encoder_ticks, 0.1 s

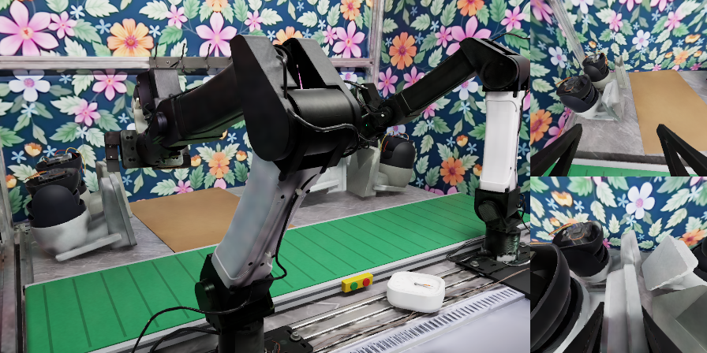R joints 12 93 57 7 8 3, 473 -243 159, 86 2 -51, 5 -100 4, 40. L joints 5 60 39 -2 4 5, 364 321 220, 92 1 -39, -2 -100 -7, 96. Camera -436 544 411, 81 -51 -27, -53 -85 1
2182,3106,2693,2124,2138,2079,40,2109,2731,2495,2026,2089,2107,96

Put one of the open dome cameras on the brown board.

2314,3057,2769,2069,2261,2189,0,2141,2743,2740,1676,2221,2175,96
